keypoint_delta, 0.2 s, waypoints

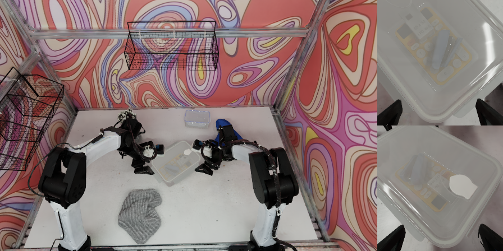R 40 843 488, -72 68 14, 19 0 98, 90. L -164 835 471, 53 85 -1, -4 1 -100, 89. Camera 905, -1 77 63, 100 1 0

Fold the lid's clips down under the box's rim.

R499498501498499495498498504 L501503499500498495499500504
